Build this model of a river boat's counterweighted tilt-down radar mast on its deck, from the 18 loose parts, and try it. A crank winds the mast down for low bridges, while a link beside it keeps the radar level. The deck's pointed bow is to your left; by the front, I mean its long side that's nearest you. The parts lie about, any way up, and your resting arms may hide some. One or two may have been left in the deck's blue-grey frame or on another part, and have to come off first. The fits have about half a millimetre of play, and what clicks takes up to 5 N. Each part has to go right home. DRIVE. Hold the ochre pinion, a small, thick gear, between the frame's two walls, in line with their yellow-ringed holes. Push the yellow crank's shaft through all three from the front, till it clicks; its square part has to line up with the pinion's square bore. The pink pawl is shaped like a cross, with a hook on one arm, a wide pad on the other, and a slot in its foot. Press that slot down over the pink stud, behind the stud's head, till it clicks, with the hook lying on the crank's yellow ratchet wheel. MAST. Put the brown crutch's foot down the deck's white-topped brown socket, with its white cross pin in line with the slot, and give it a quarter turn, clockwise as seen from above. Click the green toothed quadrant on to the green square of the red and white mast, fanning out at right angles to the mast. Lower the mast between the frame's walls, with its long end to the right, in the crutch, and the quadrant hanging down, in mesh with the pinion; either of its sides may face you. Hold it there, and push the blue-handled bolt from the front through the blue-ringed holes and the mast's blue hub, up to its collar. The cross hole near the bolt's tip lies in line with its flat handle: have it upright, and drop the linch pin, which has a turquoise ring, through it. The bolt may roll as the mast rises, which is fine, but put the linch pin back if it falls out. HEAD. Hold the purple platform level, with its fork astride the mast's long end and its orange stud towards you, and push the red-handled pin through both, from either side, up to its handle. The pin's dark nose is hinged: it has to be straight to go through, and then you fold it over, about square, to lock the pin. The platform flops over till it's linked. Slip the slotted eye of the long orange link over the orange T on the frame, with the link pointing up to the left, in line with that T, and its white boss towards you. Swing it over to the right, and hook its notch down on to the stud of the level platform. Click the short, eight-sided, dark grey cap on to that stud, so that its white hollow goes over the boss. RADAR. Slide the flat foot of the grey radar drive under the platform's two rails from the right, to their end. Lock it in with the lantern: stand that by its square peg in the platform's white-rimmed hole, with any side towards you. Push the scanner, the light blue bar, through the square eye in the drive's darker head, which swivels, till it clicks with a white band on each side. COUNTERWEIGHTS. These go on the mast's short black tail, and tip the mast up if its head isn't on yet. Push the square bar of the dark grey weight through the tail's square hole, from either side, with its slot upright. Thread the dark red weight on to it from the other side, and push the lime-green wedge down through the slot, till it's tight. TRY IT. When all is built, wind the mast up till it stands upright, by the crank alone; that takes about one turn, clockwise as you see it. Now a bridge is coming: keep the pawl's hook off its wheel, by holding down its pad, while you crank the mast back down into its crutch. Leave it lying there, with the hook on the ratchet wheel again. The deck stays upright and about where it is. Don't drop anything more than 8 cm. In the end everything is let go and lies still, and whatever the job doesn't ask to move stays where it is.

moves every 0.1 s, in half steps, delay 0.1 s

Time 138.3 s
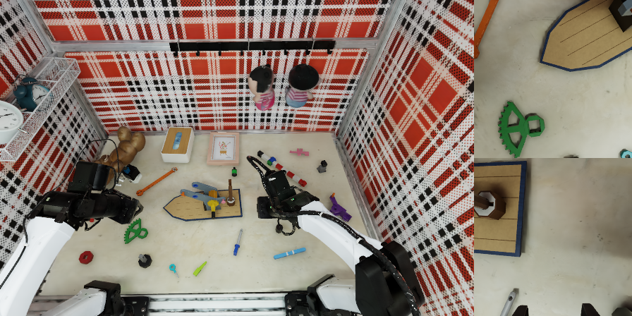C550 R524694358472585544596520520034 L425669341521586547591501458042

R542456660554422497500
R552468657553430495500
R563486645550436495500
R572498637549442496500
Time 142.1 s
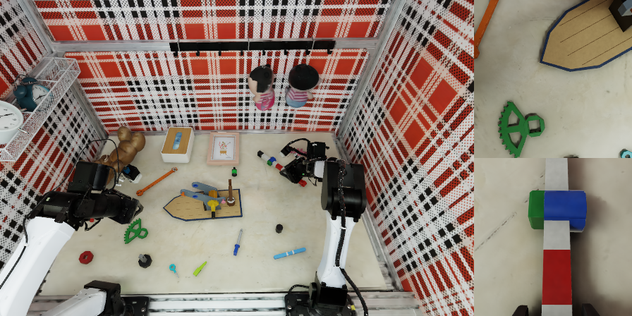C550 R550719414447569549567499574034 L425669341521586547591501458042

hold
hold
hold
R503500500500500497466
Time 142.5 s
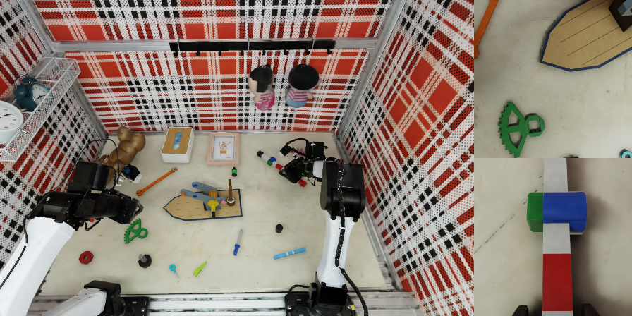C550 R549720415448570549568499573034 L425669341521586547591501458042

R502500499500500497466
R502500499499500498485
R502500499500500500485
R502500499500500500485
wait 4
R502492499 L493508504496520514512
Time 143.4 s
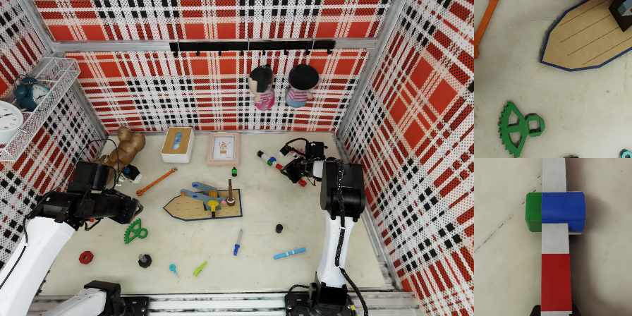C550 R549720415448570549568499573015 L425669341521586547591501458042

R502484499 L487518506492540528512
R497460497 L481538511486570546507
R496438493 L473548515484592555500
R478410477501498504490 L466566512482608557500
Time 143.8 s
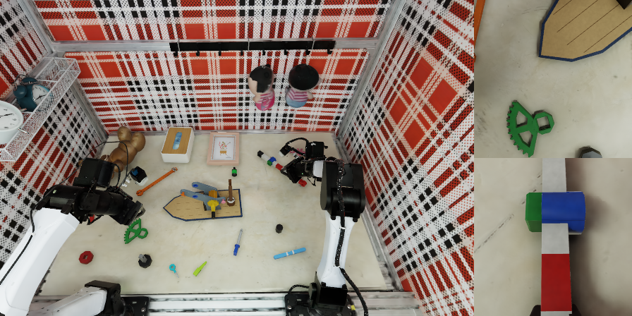C550 R549719414448571549568500573016 L424673343518591538580509441053

R459382464505496512490 L462576508481620555500
R432364450508494519490 L462588501477626548500
R412368435506492526490 L462604492473628543500
R390378427503490534490 L463608484473618533500
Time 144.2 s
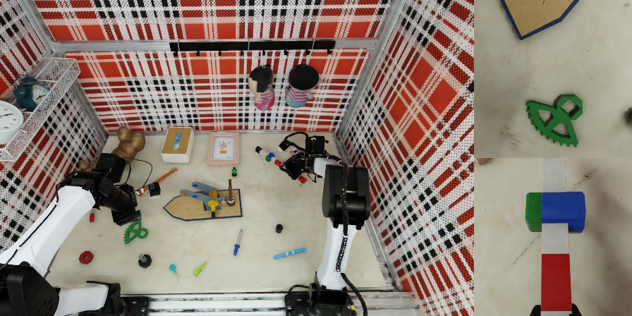C550 R543704409446568550568500574016 L419688344509598516527513405054

R378384425500488541490 L468602480475608526500
R362384438499486545490 L474576485482584515500
R354378452500484550490 L481556487486566512500
R346382474500482550490 L485532492491542505500
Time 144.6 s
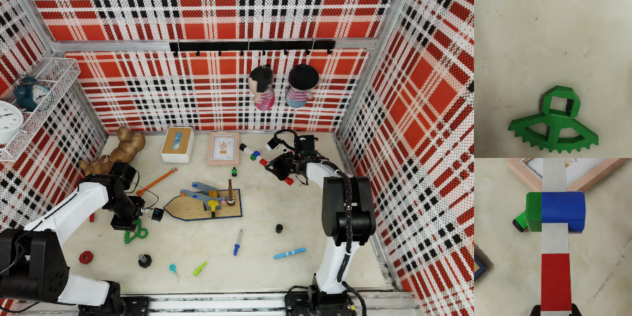C550 R523691399433559544562512577016 L415702342503600503482504402054

R345390486497480549490 L488518492493524504500
R361400501496482545490 L492510491493512501500
R373406517499484540490 L493510488491508502500
R406436521498488533490 L493510485490504500500
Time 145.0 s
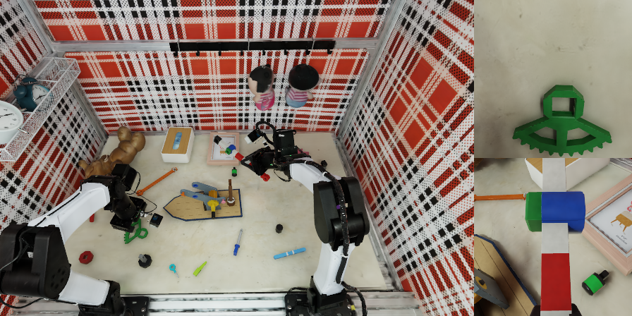C550 R503680397421548537553524581016 L415703343502600504474504404054

R432460515496490524490 L494510484490504500500
R461470509498494517490 L494508484490502500500
R478470505503494513490 L497504484493500501500
R486466502506494511490 L498502488
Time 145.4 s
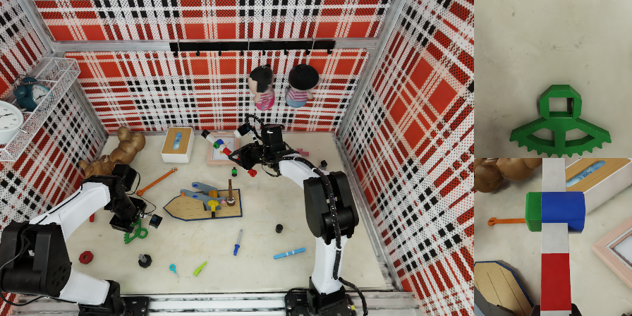C550 R493678400416543534549532581016 L414704343502600502472502404054

R488468502506494511490 L500502490
R488468502508494509490 L499500496
R488470502508494509490
R490474500506494508490
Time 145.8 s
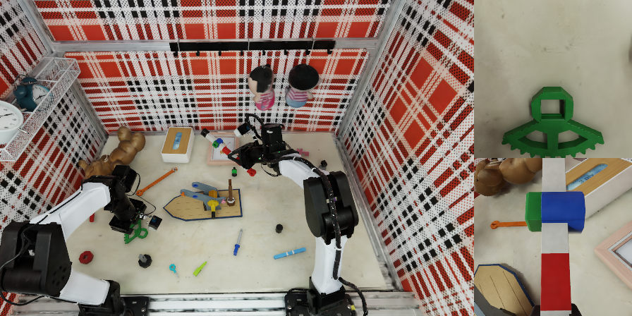C550 R493676400415541533548532582016 L414704341501600500472500404054

R493482501504496505490
R496490498
hold
hold
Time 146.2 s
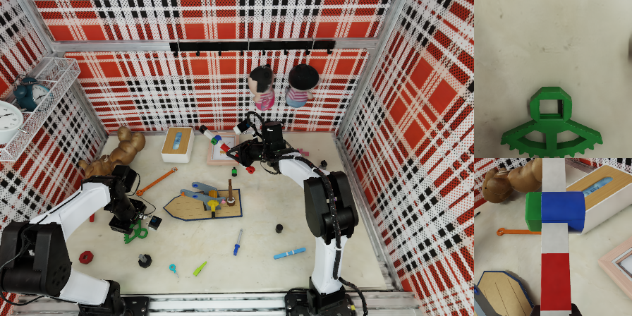C550 R492674400413538533545532583016 L414704341501600500472500404054

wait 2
L501512502
L504526502
L505550503
L506564508
L506564513
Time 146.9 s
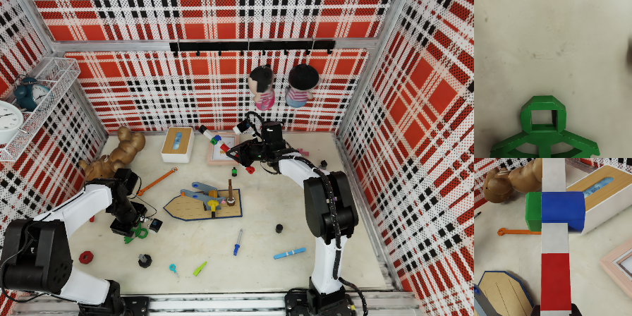C550 R491674400413538532545532583016 L414709340501600497472497404054

L508556519509500498500
L509538524512500498500
L508528522512500498500
L507514520509500498500
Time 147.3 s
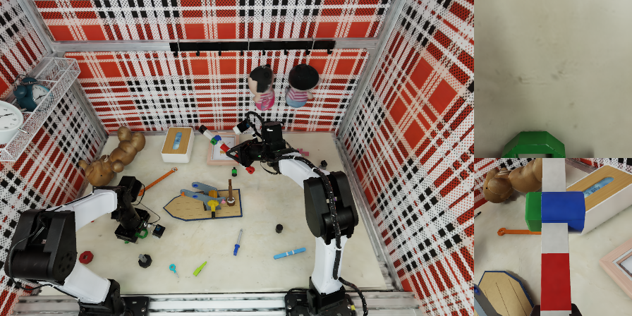C550 R491674400413538532545532583016 L414717339501600496472497404054

L507514518509500498500
L507514515507500499500
L507514515507500499500
L507514515507500499500
L507514515507500499500
L507514515507500499500
L507514515507500499500
L506514516507500499507
L506514516507500499507
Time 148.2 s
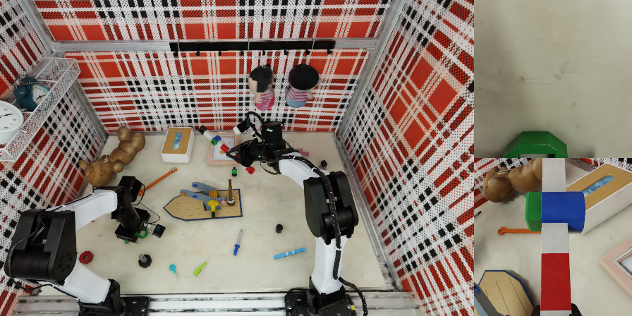C550 R491674400413538532545532583016 L414717339501600496472496404056

L507514518507500499505
L508514519509500498500
L508514519509500498500
L508514519509500498500
L508514519509500498500
L508514519509500498500
L508514519509500498500
L508514519509500498500
L508514519509500498500
L508514519509500498500
L508514519509500498500
L508514519509500498500
L508506519509500498500
L508498519509500498500
L507482518509500498500
L505466519509500498500
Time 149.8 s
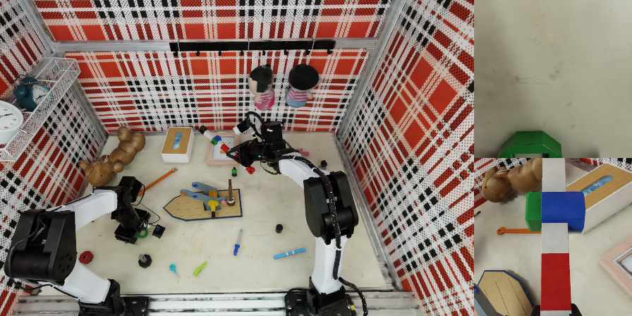C550 R492674400414539532545532583016 L414717339501600495472496404060

L508448522510500497500
L507434520510500497500
L508436516510500497493
L510448512510500497493
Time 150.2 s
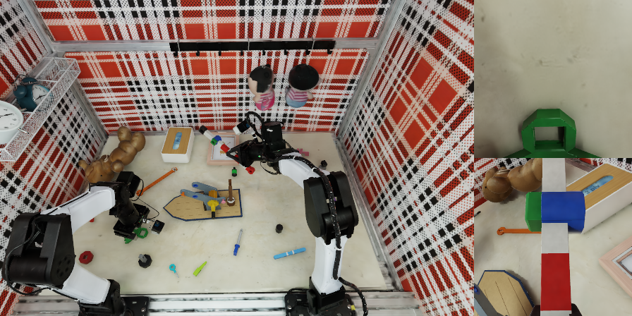C550 R492674400414539532545532583016 L414710342501600500472500404058

L511466507507500496500
L511478504
L511482507
L510484509505500496500
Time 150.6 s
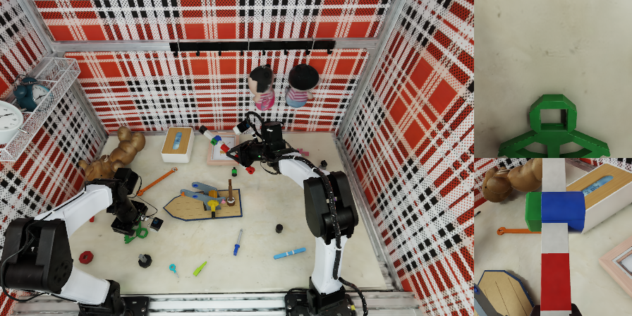C550 R492674400414539532545532583016 L414708342501600500473501404054

L510484509506500498500
L510484509506500498500
L509486508506500498500
L507490505
